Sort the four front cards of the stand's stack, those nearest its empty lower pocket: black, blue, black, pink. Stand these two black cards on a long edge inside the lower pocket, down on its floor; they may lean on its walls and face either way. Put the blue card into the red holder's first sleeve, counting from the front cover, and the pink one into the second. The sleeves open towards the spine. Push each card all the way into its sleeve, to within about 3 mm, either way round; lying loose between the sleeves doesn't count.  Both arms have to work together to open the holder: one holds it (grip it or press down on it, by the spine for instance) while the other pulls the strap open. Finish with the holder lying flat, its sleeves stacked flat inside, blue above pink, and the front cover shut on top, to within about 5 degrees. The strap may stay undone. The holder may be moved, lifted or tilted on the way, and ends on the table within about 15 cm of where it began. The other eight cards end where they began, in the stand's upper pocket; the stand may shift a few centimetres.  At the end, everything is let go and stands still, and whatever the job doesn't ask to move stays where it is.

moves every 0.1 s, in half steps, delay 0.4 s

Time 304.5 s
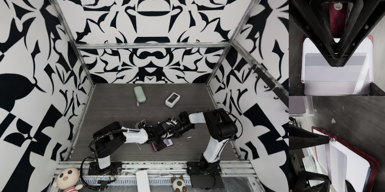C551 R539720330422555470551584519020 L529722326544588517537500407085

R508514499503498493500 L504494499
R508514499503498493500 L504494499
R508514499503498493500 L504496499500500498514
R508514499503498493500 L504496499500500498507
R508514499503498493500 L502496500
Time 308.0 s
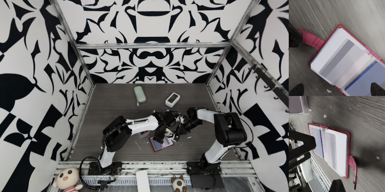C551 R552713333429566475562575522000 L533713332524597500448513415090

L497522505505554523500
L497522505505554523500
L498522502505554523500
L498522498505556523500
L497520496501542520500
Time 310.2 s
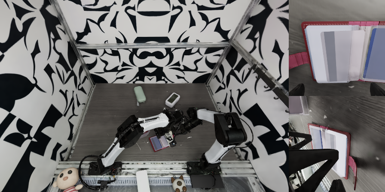C551 R552713334429566475562575522000 L535717335502600501406502465088

L500526498
L497530496
L495526497
L495520497
L495514497
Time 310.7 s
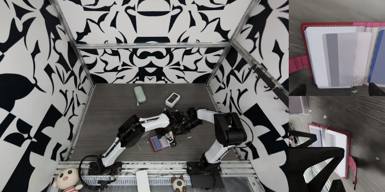C551 R552713334429566475562575522000 L536719336502600501406502465084

L493512497
L493512497
L493512495
L495510497
L498506498
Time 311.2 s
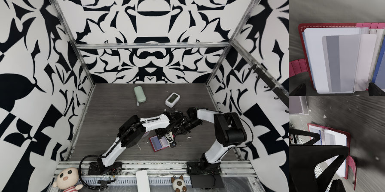C551 R552713334429566475562575522000 L536721336502600501406502466084

hold
hold
hold
L504498501498500500495
L508498503498500500495
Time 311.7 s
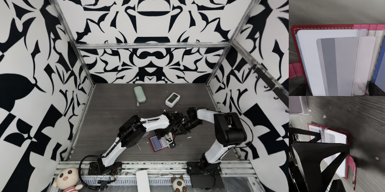C551 R552713334429566475562575522000 L535723335501600501406501466084

L508498503498500500495
L510494502500500498495
L508492503500500498495
L508492503500500498495
L508492503500500498495
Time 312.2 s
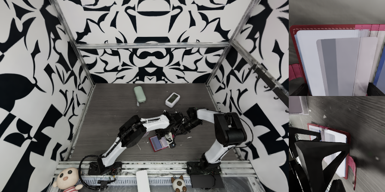C551 R552713334429566475562575522000 L535723335501600501406501466079

L508492503500500498495
L507492503500500498495
L504494501500500498495
L502496500500500500495
L500498498500500500495
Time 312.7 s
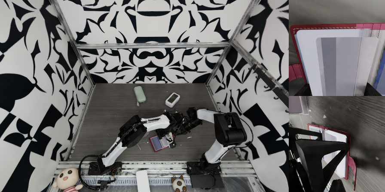C551 R552713334429566475562575522000 L536723336501600501406501466070

L500500500500500500495
L498500498500500500495
L498500498500500500495
L498500498500500500495
L498500498500500500495
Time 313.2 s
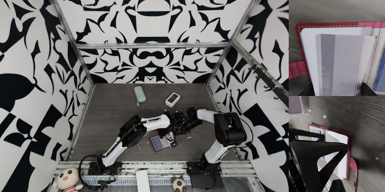C551 R552713334429566475562575522000 L537722336502600501406502466062

L498500498500500500495
L498500498500500500505
hold
hold
hold
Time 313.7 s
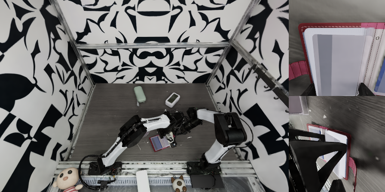C551 R552713334429566475562575522000 L537722336502600501406502466058

hold
hold
L498498498
L498496498
L498496498
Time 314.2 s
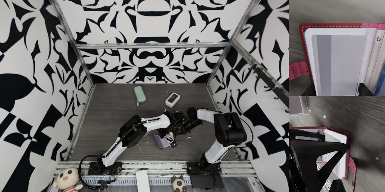C551 R552713334429566475562575522000 L537722336502600501406503466057

L496496499
L496496499
L498496498
L496496499
L496496499
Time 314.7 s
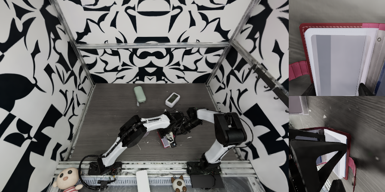C551 R552713334429566475562575522000 L537722336503600501406503466057

L498496498
L498496498
L498496500
L498496500
hold
L500496502
L502496502
L502496502
L502496502
L503496504
L503496504
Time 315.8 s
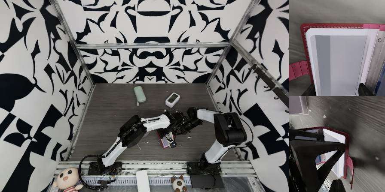C551 R552713334429566475562575522000 L536722336502600500406502466057

L505498503
L505498503
L505498503
L505498503
L505498503
L505498503
L505498503
L505498503
L505498503500500500505
L505498503
L504500501
L500506500
L498508500
L500508500
L498506500500500500514
L498506500500500500508
L498506500
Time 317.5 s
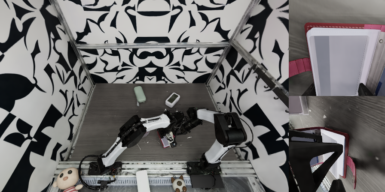C551 R552713334429566475562575522000 L536721336501600500406501466056

L498508498
L496506499
L496506499
L496506499
L498474498
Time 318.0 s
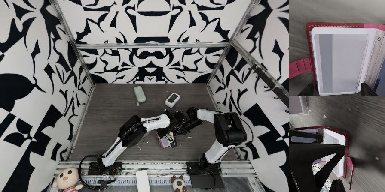C551 R552713334429566475562575522000 L537721336502600501406502466064

L498444498
L493416493502500498488
L490396489503500492488
L486410488503500492493
R493508497 L481408479504500489480
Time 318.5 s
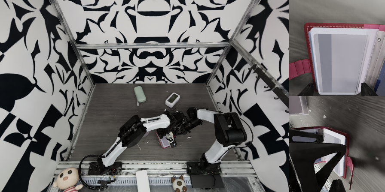C551 R552713334429566475562575522000 L536721336501600500406501466064

R489518496 L471416470504500487480
R489518496 L471438470503500492490
R486524490 L467450467504500487483
R484524488498502500500 L467466467506500483483
R484524488 L464478465506498483491
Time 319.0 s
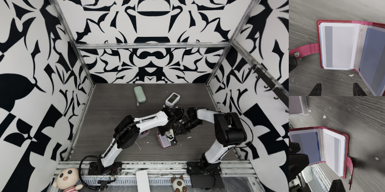C551 R552713334429566475562575522000 L535707334506600503406507466038

R488518490 L480476473505498479484
R491510495 L495476482507498477484
R493506493 L498482488505498481500
R495504491 L501484490506500483500
R495504491 L502486490504500485500
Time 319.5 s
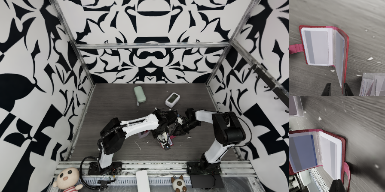C551 R550717334430567476563574522000 L524701327509599504406510466010

R494504489 L502486490504500485500
R495504491 L502484490504500485500
R495502495 L501484490504498485500
L505482491502498488500
L509484495502498490500
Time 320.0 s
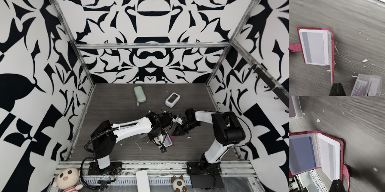C551 R550718334430567477564574522000 L520701325516599506407517467000

L514484496502500490500
L512486496501500492500
L510486497501500492500
L510484499501500492500
L510486499501500494500
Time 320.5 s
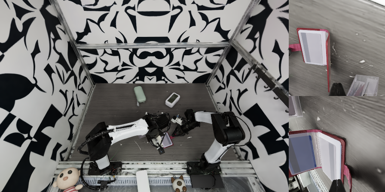C551 R549718333429567476563575521000 L518701323519598508408520467000

L508492499
L506496499
L504498501
L502498502
L502498502
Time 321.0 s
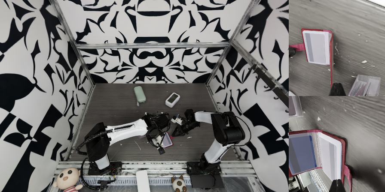C551 R549718333429566476563575521000 L519699323522597508408523467000

L502498502
hold
hold
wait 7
R501514496 L501512496
R501530494500502500500 L503520492
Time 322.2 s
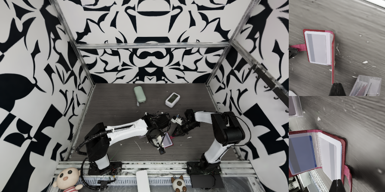C551 R549718333429566476563575521000 L520699323522597508409524467000

R501538494 L502530490500502500500
R500538500 L498542486
R499522508 L494550485499504504500
R499510510506502501500 L496550484
R499504508 L511544492
R501504508 L524542500
R501504508 L538536509
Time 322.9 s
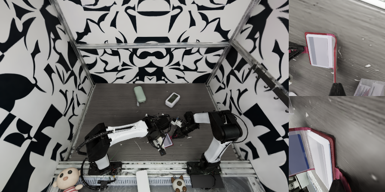C551 R549723331429566475563575519000 L521701321524597508409526468000

R501504508 L551526517
R501504508 L562514521
R503504506 L562512521
R503502504 L558524520
R503502504 L549534517
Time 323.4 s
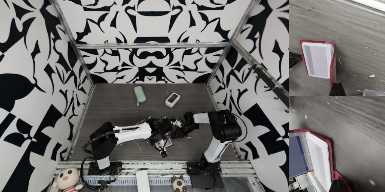C551 R549724331428565476563576519000 L525707321523597507408524470000

R503502504 L526534510499500506500
R503502504 L517540508499500506500
R503502504 L515540506
R503502504 L519540507
R503502504 L515542506
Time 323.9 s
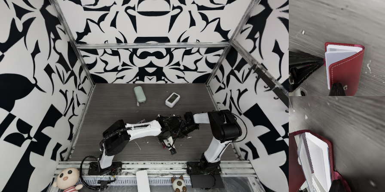C551 R549724331428565476562576519000 L539708325525596508408526470000

L509540505
L507536503
L502532502
L500532502
L498536500
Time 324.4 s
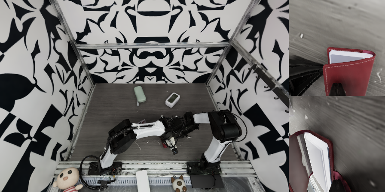C551 R549724331428565476562576519000 L542713326524597508408525470000

L496542501
L494544499
L492538497499500506500
L489534496497500507500
L487532496497500507500
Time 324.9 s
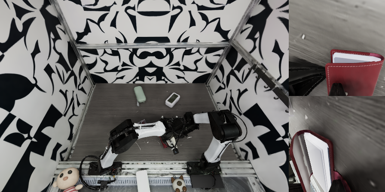C551 R549724331428565476562576519000 L544715327525596508408527470000

L485534494497500508500
L485534494497500508500
L485534494497500508500
L485530494497500508500
L489518496
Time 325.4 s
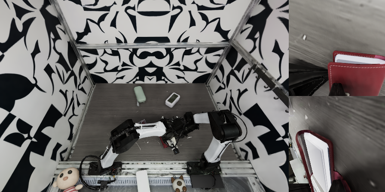C551 R549724331428565476562576519000 L545716327526596509409528470000

L494506499
L494506499
R502478502 L494506499
R507456503 L496506499
R510436502 L496482501
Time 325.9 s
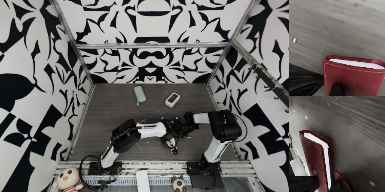C551 R549724331428565476562576519000 L543719327524597508408525470000

R510420497494500503500 L498460500
R513418478485500506500 L498442500
R515418465479500507500 L500424502
R530430457477500507500 L485410496
R540436456477500507500 L466402489503500495500
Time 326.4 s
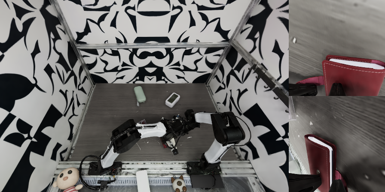C551 R550720336431570482565571526000 L543719327523597507408524470000

R530452455477500509500 L468412491503500493500
R526456456479498509540 L454426487505500493540
R524458456481498511540 L445448484503500493540
R527456464483500511540 L437462481503500495540
R515460467484500513540 L463458493505500493540
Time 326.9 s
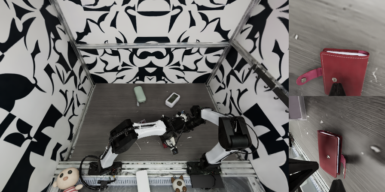C551 R557710337432571483567570526000 L540712325520598506407521469000

R507460467484498513533 L478454499506500489533
R503462467484498513514 L480458501506500489514
R505462469484500513500 L473462498505500491500
R504464471484502513500 L482460501506500489500
R500464472484502513500 L488460504506500489500
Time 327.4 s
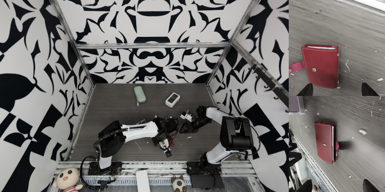C551 R564707335433572482567570525073 L529708321519598505407519469072

R496466472482502513500 L490464503506500489500
R496466472482502513500 L491464505506500489500
R496466472482502513500 L490464503506500489500
R496466472482504515500 L493462505506502489500
R492468473482504515500 L497464508506502489500
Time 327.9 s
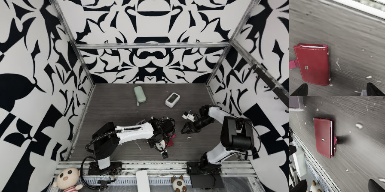C551 R568706334433572481567569527080 L524707318518598505407519469079

R488470473482504515500 L503466510506500489500
R484470474482504515500 L503468510505500491500
R484470476482504515500 L506468511505500491500
R484470476482504513500 L506466511507500491500
R484470476482504513500 L506466511507500491500
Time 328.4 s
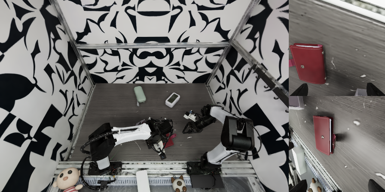C551 R570705334433572481567569527080 L521706317519598505407519469079

R485474478484504513500 L506468511505500491500
R485478480486504512500 L505476509503500493500
R487484484487504510500 L503488508
R492488487491502505500 L503494504
R497494492494500503500 L502496502
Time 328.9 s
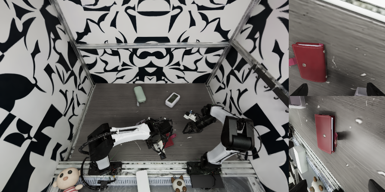C551 R569704333433571479566570526080 L521704317521598506407521469079

R499498496 L502496502
L502496502
hold
hold
hold
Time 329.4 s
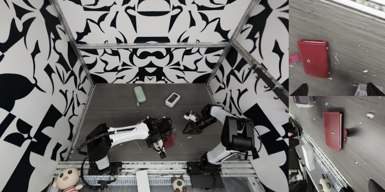C551 R568701331429566477563575521080 L522702318522597507408524470079

hold
hold
hold
hold
hold
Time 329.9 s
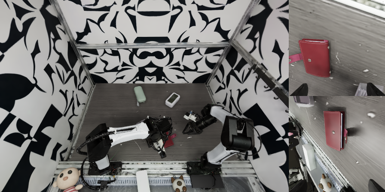C551 R568701331429566476563575520080 L522702318523597507408524470079

hold
hold
hold
hold
hold
